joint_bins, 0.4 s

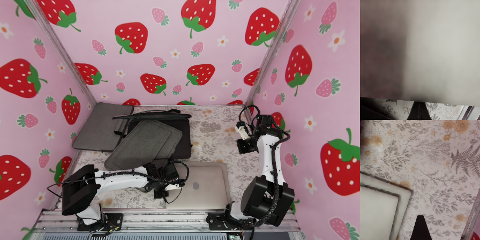R joints -22 84 76 -68 -16 -35, 296 -379 170, 32 17 -93, 26 -96 -8, 0. L joints -65 101 62 -46 3 17, 129 11 24, -1 -11 -99, -99 -14 2, 0. Camera -92 -88 879, 63 1 -78, 0 -100 -2

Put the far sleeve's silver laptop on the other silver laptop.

128 128 128 128 128 128 0 127 133 133 129 128 126 0
